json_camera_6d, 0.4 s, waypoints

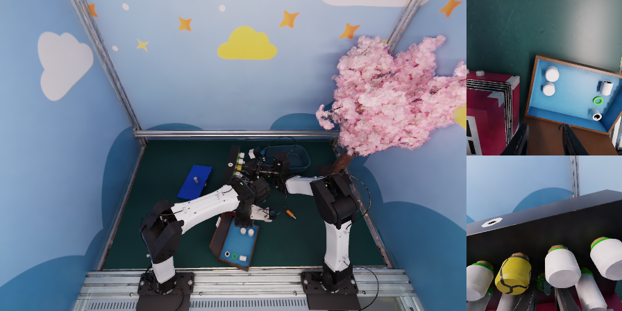R 32 59 915, -97 -10 20, 22 -57 79, 20. L 48 257 807, 10 61 79, -8 79 -60, 36. Camera 903, 1 -65 -76
{"right": {"position": [0.032, 0.059, 0.915], "rotation": [-0.039, -0.817, -0.575, 0.220, -0.568, 0.793], "gripper": 0.020}, "left": {"position": [0.048, 0.257, 0.807], "rotation": [0.991, 0.002, -0.134, -0.083, 0.794, -0.602], "gripper": 0.036}}

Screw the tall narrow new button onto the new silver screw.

{"right": {"position": [0.032, 0.059, 0.915], "rotation": [-0.039, -0.817, -0.576, 0.221, -0.569, 0.792], "gripper": 0.014}, "left": {"position": [0.043, 0.289, 0.843], "rotation": [0.968, 0.164, -0.191, -0.246, 0.774, -0.583], "gripper": 0.036}}
